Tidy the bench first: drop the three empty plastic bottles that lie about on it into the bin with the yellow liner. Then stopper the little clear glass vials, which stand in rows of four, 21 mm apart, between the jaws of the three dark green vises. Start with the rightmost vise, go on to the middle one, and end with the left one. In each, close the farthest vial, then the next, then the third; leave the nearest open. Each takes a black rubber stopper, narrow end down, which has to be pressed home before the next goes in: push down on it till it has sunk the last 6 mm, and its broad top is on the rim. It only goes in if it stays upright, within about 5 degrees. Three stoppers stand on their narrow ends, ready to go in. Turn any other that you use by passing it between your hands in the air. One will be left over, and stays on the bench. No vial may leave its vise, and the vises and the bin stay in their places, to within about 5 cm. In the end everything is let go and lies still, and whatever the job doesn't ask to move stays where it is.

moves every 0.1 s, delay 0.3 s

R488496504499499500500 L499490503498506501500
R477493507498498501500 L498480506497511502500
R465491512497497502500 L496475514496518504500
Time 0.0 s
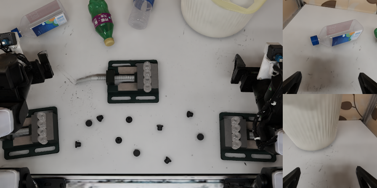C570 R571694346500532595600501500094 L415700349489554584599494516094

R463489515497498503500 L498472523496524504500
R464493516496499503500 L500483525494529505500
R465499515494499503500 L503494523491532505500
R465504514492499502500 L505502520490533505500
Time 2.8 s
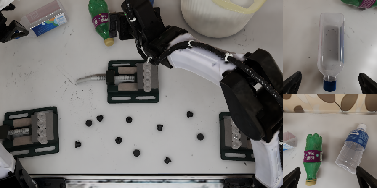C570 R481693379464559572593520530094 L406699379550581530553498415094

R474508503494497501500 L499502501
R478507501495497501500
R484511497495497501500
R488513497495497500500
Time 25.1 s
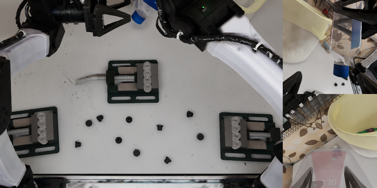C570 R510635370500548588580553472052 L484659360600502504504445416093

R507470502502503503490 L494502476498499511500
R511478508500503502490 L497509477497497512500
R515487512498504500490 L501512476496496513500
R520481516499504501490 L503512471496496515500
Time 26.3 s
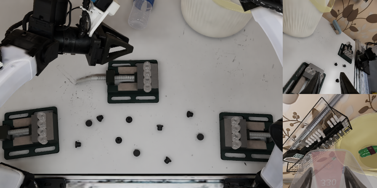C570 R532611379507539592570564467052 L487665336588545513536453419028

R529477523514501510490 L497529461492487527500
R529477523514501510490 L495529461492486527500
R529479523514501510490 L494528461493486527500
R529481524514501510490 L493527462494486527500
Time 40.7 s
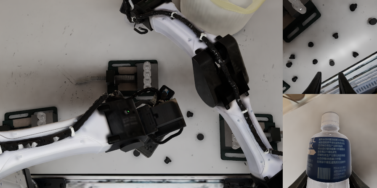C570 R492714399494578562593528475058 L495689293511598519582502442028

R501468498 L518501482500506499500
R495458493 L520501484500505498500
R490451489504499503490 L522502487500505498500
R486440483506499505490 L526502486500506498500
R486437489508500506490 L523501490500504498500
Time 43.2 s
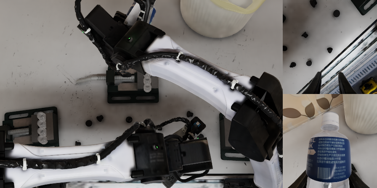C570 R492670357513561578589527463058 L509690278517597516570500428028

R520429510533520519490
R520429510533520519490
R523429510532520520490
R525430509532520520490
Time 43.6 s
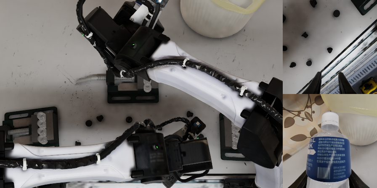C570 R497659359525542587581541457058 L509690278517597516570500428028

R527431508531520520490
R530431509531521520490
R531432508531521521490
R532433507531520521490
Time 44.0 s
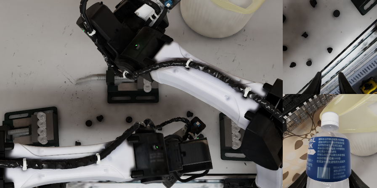C570 R502649362536523590571556457058 L509690278517597516570500428028

R534434508528518519490
R537434509526516519490
R529440506521511517490
R531442507516507515490
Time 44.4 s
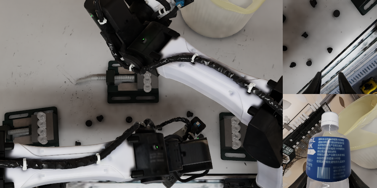C570 R510639366551507586558571460058 L509690278517597516570500428028

R533444510512502512490
R536444514510500511490
R538446521510498510490
R536450524509496509490
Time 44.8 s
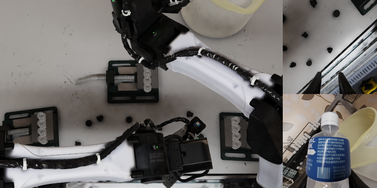C570 R518632371560502580549578461058 L509690278517597516570500428028

R531456525509495508490
R529462527508494507490
R526465528509493507490
R523469528508493506490
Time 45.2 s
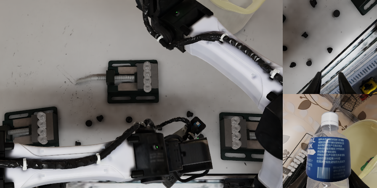C570 R532626378564502577545580460058 L509690278517597516570500428028

R514472522508493506490
R508474520508493506490
R504478520508493505490
R503481520508493505490
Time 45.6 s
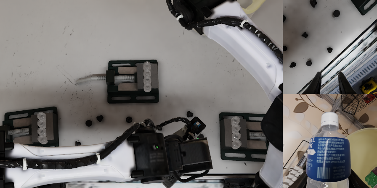C570 R543623386564503576544581460058 L509690278517597516570500428028

R504482518508494505490
R503479515508495505490
R501476512509495505490
R500475511509495505490
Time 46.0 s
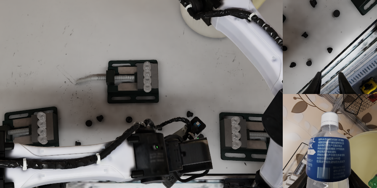C570 R547624391563504577544580460058 L509690278517597516570500428028

R501476511509495505490
R501476511509495505490
R500476510509495505490
R498476508509495505537
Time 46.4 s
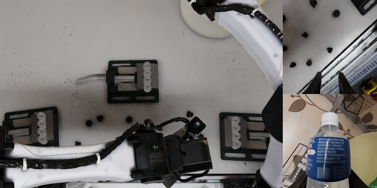C570 R549624393563504578544580460058 L509690278517597516570500428028

R496475506510496505537
R495475505510496505531
R495475504510496505500
R495475504510496505500
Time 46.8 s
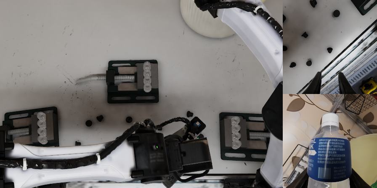C570 R550624394562505578544580460092 L509690278517597516570500428028

R495475504510496505500
R496477503509497505500
R497484502507497503500
R498493502504498502500
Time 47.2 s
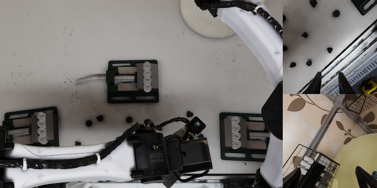C570 R550622395561504579544582462093 L509690278517597517570500428028

hold
hold
R501503500
R501503500
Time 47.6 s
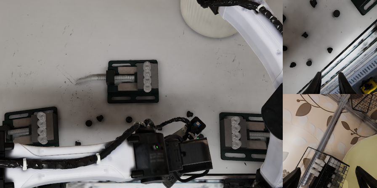C570 R549618396559500581542586469093 L509690278517597517570500428028

R501503500
R501503500
R500503500
R500503500
R500503500
R500503500
R500503500
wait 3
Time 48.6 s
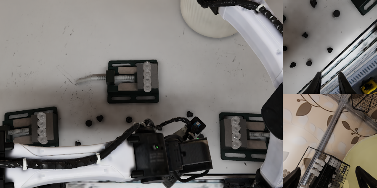C570 R549618396559500581542586469093 L509690278517597517570500428028

hold
R495498491 L500511501
R489496483 L500522501
R484495471495495499500 L500533500
R481488459492489498500 L497541499
R482481448490484500500 L499541500
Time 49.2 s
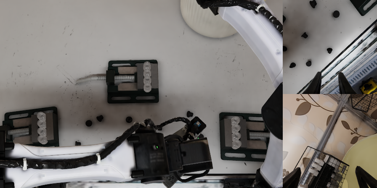C570 R549620396559501581543584467093 L510691278519597517570499428028

R486476445490482502500 L501538500
R487481446488481503460 L503537500
R485494449484481503460 L502537500
R483505451481481502460 L501526500
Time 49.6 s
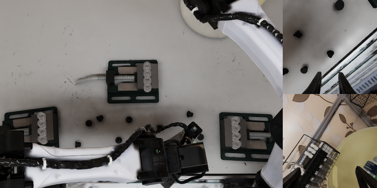C570 R542620385549510587550578463093 L509703278516597516570501428028

R482510451479481502474 L500515501
R484506450479482504483 L501505500
R485499447479483506495 L499504500
R487495445480485508500 L496504500
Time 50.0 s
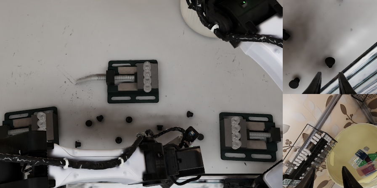C570 R538620371532526591556572459032 L509711278517597516570500428028

R489498443479486508500 L495505499
R490504442478488508500 L494504499
R491509443476489508500 L496503499
R491513444476490509500 L498501500
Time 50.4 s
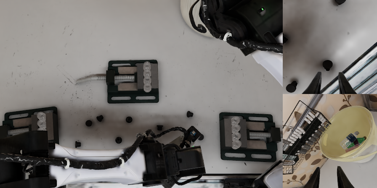C570 R532621358516546587560565454028 L510711278518597517570499428028

R491518447475491509500
R490527450474492508500
R490529453474493509500
R490532457475494509500
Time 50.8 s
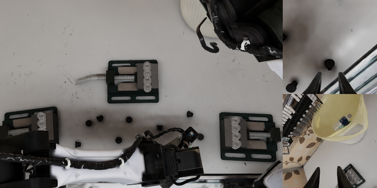C570 R528625344503566575561559447028 L509712278517597517570500428028

R490534461475494510500
R492537464474495510500
R493535468475497511500
R494533472476498512500
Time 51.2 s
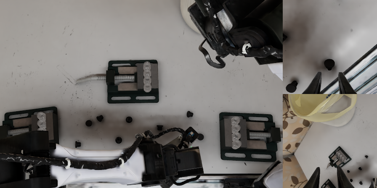C570 R525636333493583555562547437028 L509712278517597517570500428028

R495533474477499512500
R494533476477500512500
R492532479478501513500
R491531483478502513500
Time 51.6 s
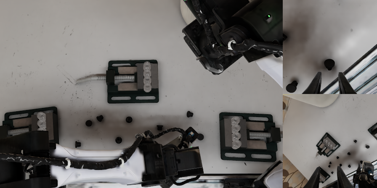C570 R524650326486594530561532428028 L509712278517597517570500428028

R490532485478502513500
R491520490485501510500
R491522492485501509500
R492521495486501508500
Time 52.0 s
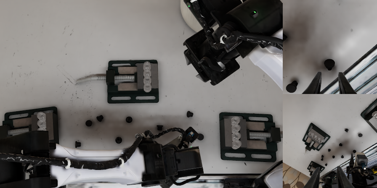C570 R524663321478597507557519420028 L509712278517597517570500428028

R494523495485501507500
R495516496489501505500
R495513495491500504500
R496510494492500504500
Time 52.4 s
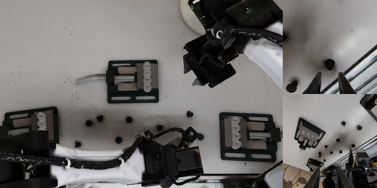C570 R523672320471595492553509416028 L509712278517597517570500428028

R497511495492501503500
R498511495492501502500
R498510495493501502500
R499508495494500502500
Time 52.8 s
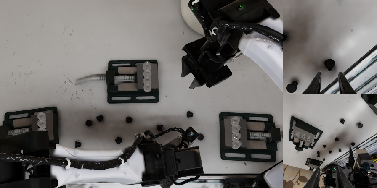C570 R522675319468594487552506415028 L509712278517597517570500428028

R499508495494500502500
R499508495493501502500
R499506495494501502500
R499503494495500501500
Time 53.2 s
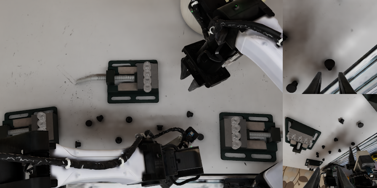C570 R522678319467593483552503415028 L509712278517597517570500428028

R499501494496500501500
R499500494497500501500
R500500494497500500500
R500500494497500500500
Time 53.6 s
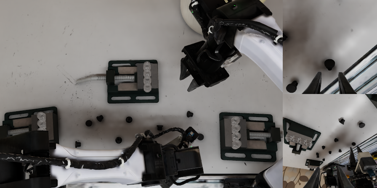C570 R521680320466592482551502414028 L509712278517597517570500428028

R500499494
R500499495
R501499495
R501500497
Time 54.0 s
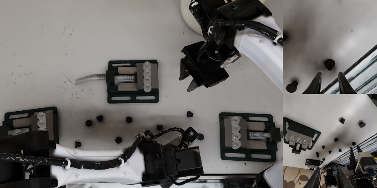C570 R521680320465592481551502414028 L509712278517597517570500428028

hold
hold
hold
hold
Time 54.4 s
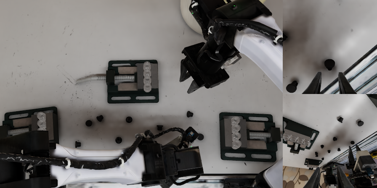C570 R521680319465592479551500414028 L509712278517597517570500428028

L500503500
L500506500
L500508500
L501508500
L502510500
L502511500
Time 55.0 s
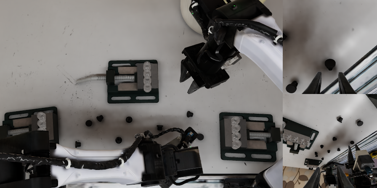C570 R521680318465592479551500414028 L509713278517597517570500428028

L502510500
L501509500
L501509500
L500509500
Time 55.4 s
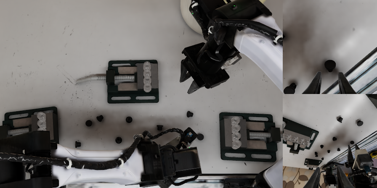C570 R521680318465592479551500414028 L509714278519597517570499428028

L499509500
L499509500
L499508499
L499505500
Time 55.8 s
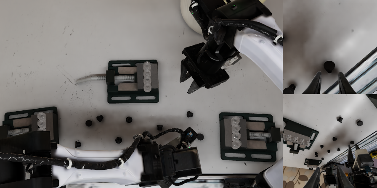C570 R521680318465592479551500414028 L509714278519597517570499428028

hold
hold
hold
hold
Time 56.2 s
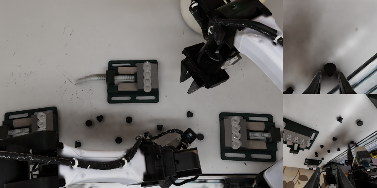C570 R521680318465592479551500414028 L509716278517597517570500428028

L500499500500500500472
L500500499500500500472
L500500500500500500489
L500500499500500500490
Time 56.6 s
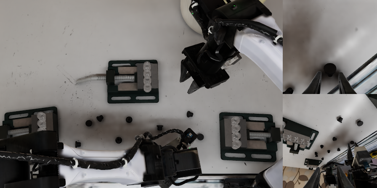C570 R521680318465592479551500414028 L509716278518597517570500428010

L500500499500500500490
L500500500500500500490
L500485500
L500470499
L501462500
L507454510505502492490
L509452519509504486490
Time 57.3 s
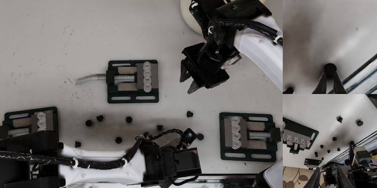C570 R521680318465592479551500414028 L508716278515598516570501428010

L507459529513506483490
L507467536516506481490
L509473539518507480490
L514472540519507479490
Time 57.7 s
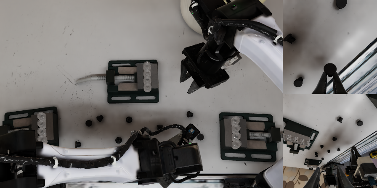C570 R521680318465592479551500414028 L509705281525595519568498427010

L519468541520508476490
L522465542520508475490
L523463542520508474490
L525461541520509473490
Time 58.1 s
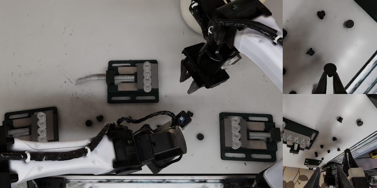C570 R521680318465592479551500414028 L508703292538588529563498423010

R497509496500500500505 L525460536519509474490
R494516493500500501505 L525459531518509475490
R494520491 L524458525517509477490
R493513493 L522461519514507480490
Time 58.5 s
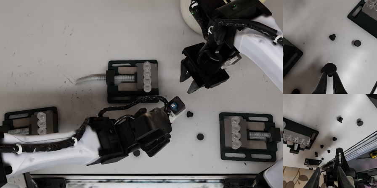C570 R521680319465592479551500414029 L509701303553576538559499419010

R493503498503500502500 L519465516512506483490
R494496500503500503500 L517468514510505485490
R496494500503500502500 L514471514509504487490
R497494498 L513475513508504488490
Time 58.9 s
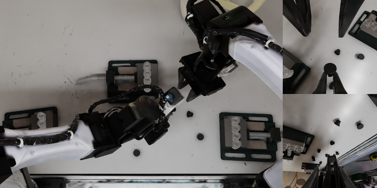C570 R521687316467591477551497414032 L512697309565564542555499416010

R498494498 L512478512507504489490
R498494497 L511480511507504490490
R499494498 L510481511507503490490
R499494498 L510481508506503491490
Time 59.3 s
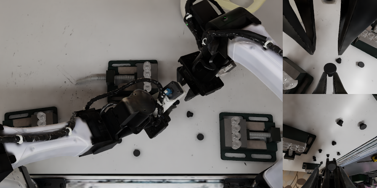C570 R520687317466592478551499414032 L513693313570557543553499415010

R500497499 L510482505505502492490
L509483503505502493490
L508484503505502494490
L508484503504502494490
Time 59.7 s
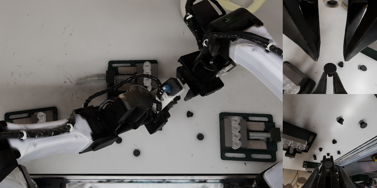C570 R520686316465592480551501414032 L514693315572554543552500414010

L508485503504502494490
L507487502503501495490
L505489503503500496490
L503493502502500497490
